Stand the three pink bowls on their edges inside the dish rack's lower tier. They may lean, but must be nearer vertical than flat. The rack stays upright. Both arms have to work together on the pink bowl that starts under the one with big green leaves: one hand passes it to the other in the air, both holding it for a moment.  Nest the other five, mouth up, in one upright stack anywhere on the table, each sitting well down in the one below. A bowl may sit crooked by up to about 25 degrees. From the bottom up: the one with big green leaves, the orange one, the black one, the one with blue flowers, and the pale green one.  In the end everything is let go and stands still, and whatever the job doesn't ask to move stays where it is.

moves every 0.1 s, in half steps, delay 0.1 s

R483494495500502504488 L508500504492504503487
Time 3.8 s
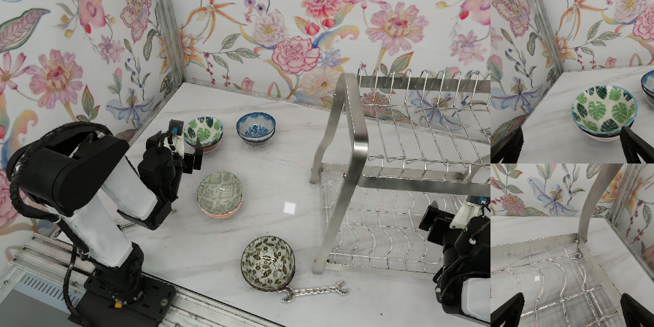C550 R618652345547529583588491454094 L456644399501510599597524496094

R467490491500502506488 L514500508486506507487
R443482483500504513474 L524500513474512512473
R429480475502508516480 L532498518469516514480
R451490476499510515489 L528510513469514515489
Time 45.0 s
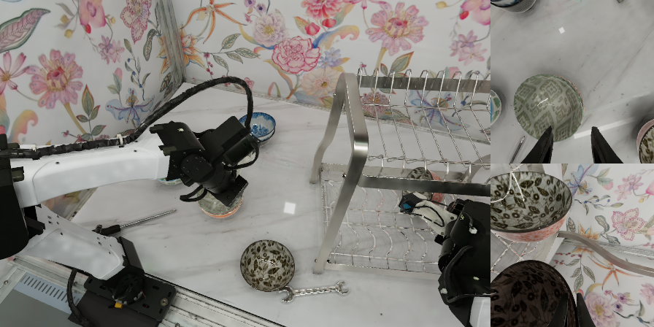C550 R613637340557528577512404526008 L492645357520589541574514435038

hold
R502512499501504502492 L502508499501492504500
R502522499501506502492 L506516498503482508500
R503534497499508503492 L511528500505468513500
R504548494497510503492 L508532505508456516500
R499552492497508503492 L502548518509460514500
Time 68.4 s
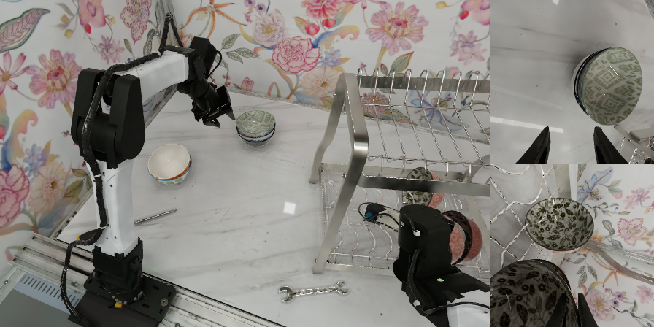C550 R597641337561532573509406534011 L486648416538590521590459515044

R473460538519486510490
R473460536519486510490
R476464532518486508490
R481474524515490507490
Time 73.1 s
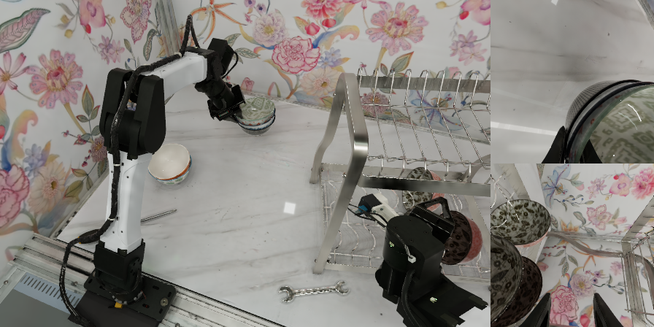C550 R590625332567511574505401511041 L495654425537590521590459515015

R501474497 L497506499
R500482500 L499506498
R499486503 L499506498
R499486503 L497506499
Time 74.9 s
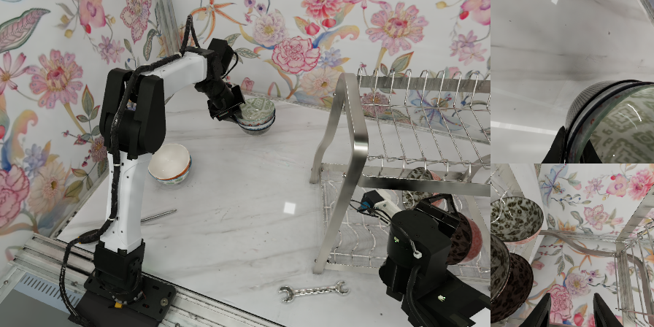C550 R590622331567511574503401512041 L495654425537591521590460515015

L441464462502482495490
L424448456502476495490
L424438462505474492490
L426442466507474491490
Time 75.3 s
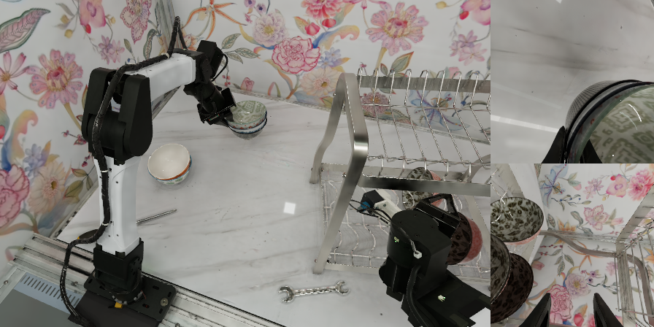C550 R590622331567511574503401512041 L486649418536590523589459522015

L428456460505474492490
L432470455502474493490
L431478451500474494490
L430480449502472495490
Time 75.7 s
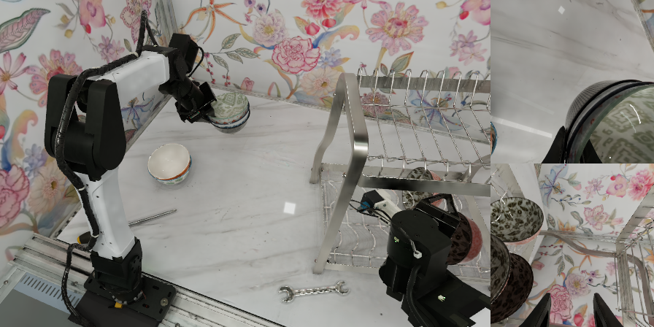C550 R590622331567511574503401512041 L475641411535589530584456531015

L430482449502472495490
L430484449503472497490
L428488450503472497490
L428496450501472497490
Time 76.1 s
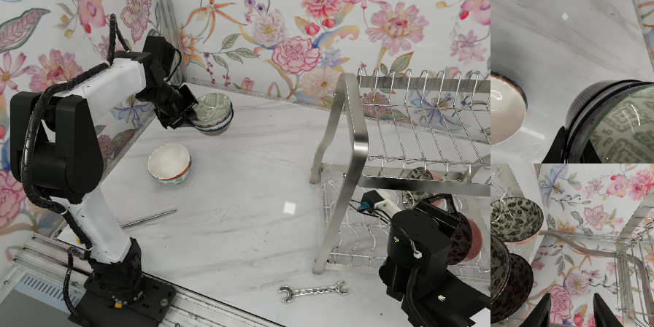C550 R590622331567511574503401512041 L464637402533587536579453540015

L425506447498470501490
L426510444498470501490
L431516445496472501490
L428526443494470502490
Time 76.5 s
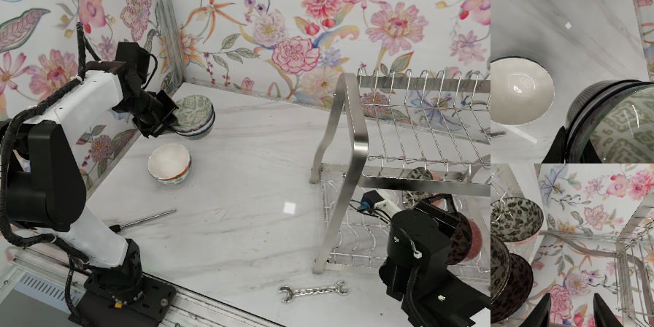C550 R590622331567511574503401512041 L453634394529586541573452549015

L427536446495468504490
L433540452493472505490
L445562465491472505490
L454580481489474506490
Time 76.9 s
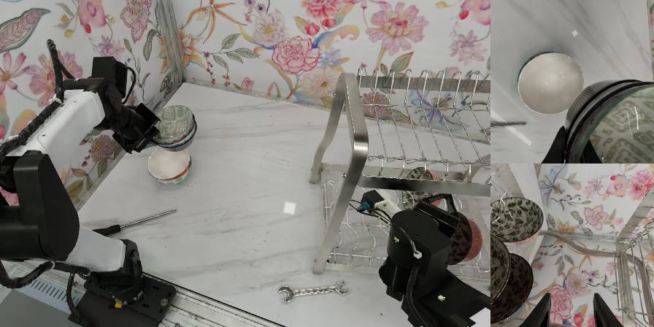C550 R590622331567511574503401512041 L444637386523588543566454559015

L469578490491478505490
L472582500493480505490
L476582511498482505490
L478576516500484506490
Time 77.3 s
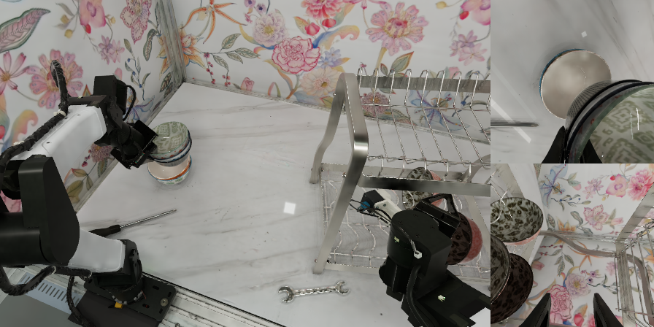C550 R590622331567511574503401512041 L442648383519590540563458565015

L482572515500486504490
L483556513500490504490
L487542511501492504490
L488532509499492503490
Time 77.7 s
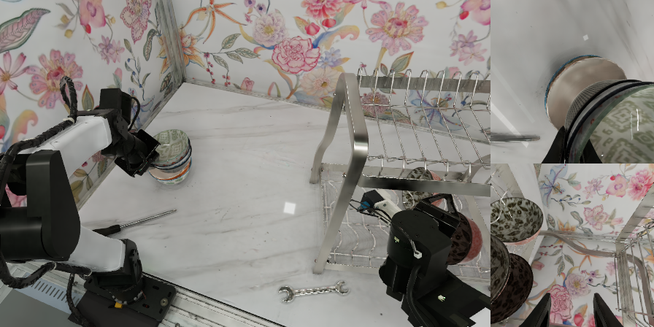C550 R590622331567511574503401512041 L441654383517590541562458567015

L489530506499492503490
L488530502497492503530
L487532500494494502530
L488534496492494503524
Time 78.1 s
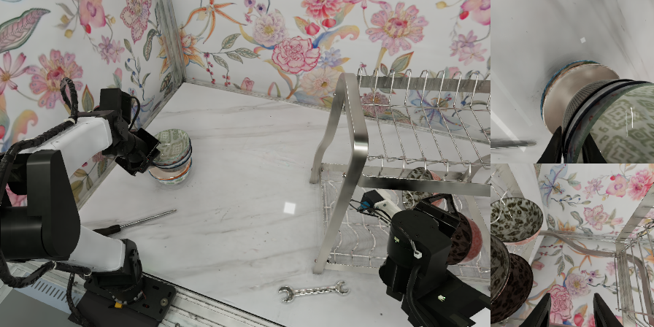C550 R590622331567511574503401512041 L440653387516588546561455565043

L492540484486494503500
L493516470486496503500
L491488463488498502500
L488446451490500502500
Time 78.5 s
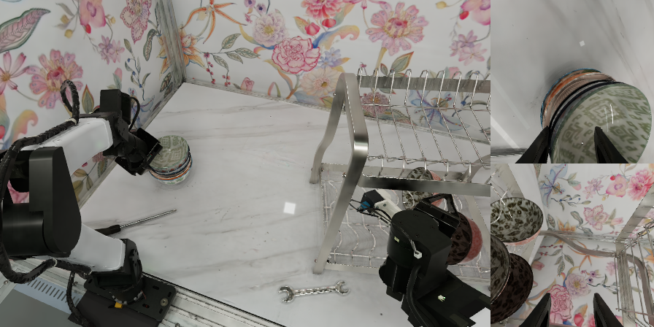C550 R590622331567511574503401512041 L439654386515588544560456567044

L484412440490500502500
L484384438492502501500
L485380431488504502500
L490420427482504502500
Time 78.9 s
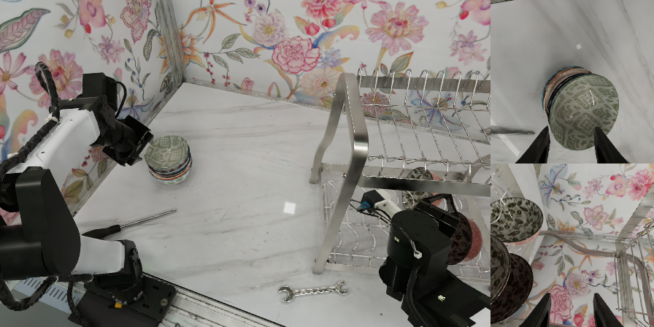C550 R590622331567511574503401512041 L436633383514586550558452566044

L495456429477504502500
L500494436477504500500
L500506449479504501500
L500504460485504501500
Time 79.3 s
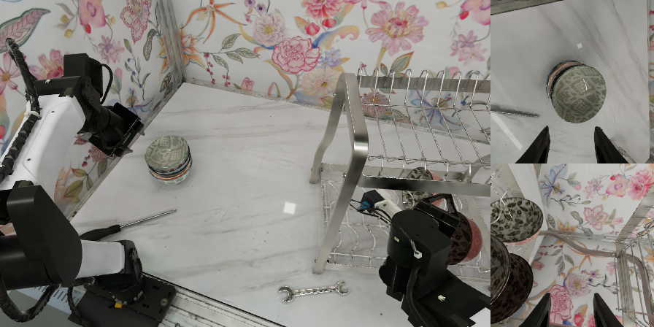C550 R590622331567511574503401512041 L436630379514588545558456568044

L499500468488504502500
L499498473490502502500
L497498475492502503500
L497498480494502502500
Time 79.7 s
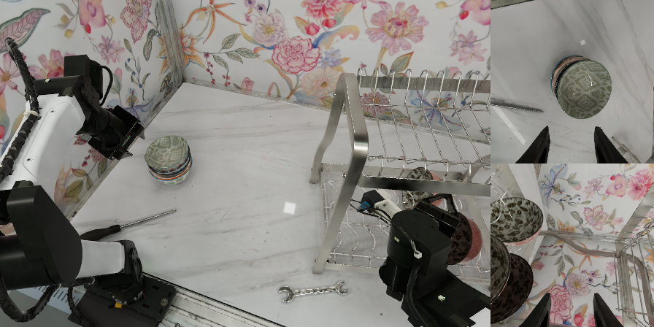C550 R590622331567511574503401512041 L436630377515589543559457569044

L498500484
L498500490
L499500496
hold
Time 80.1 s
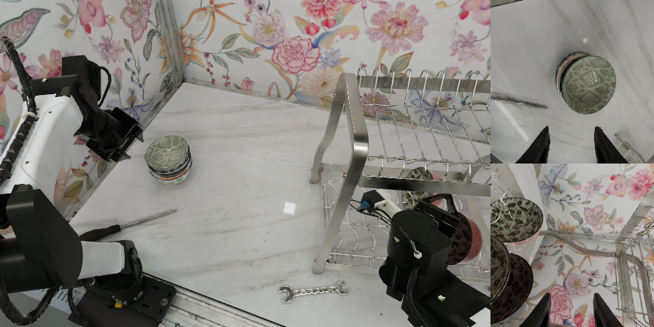C550 R590622331567511574503401512041 L436630375515590541560459569044

hold
hold
hold
hold
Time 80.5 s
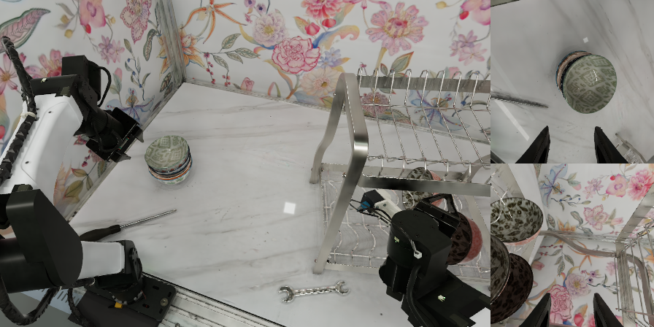C550 R590622331567511574503401512041 L436630375515590540560459569044

hold
hold
hold
hold
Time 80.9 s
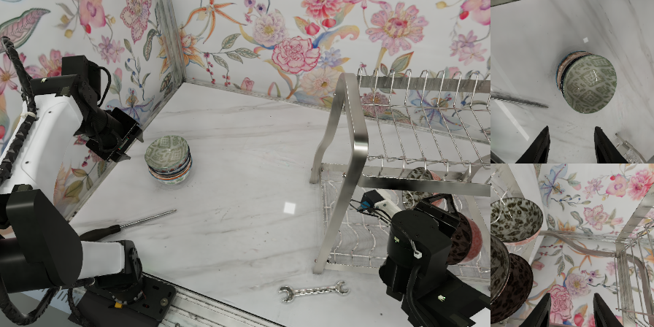C550 R590622331567511574503401512041 L436630375515590541560459569044

hold
hold
hold
hold
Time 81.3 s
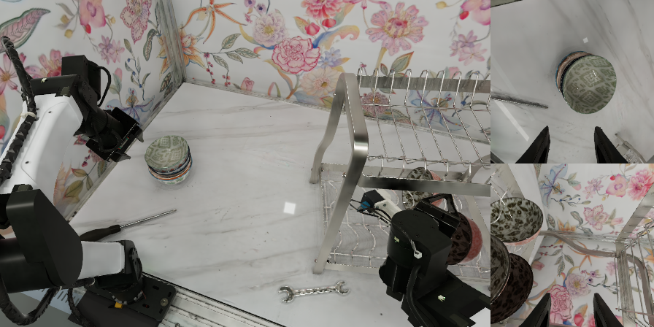C550 R590622331567511574503401512041 L436630375515590541560459569044

done
